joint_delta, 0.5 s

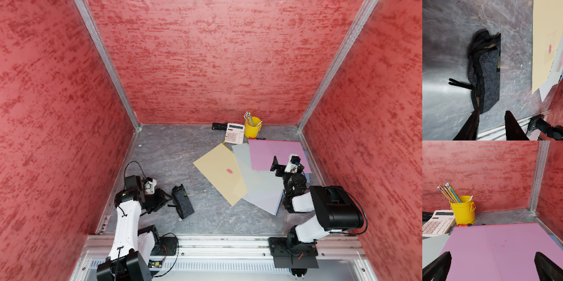R joints 0 90 12 76 6 4, 367 -323 148, 99 -11 -4, -11 -99 -3, 91. L joints 20 51 31 -57 38 -14, 174 256 96, 36 -52 -78, 35 -70 62, 27. Camera -127 60 897, 64 0 -77, 0 -100 1

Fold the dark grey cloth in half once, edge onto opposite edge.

done
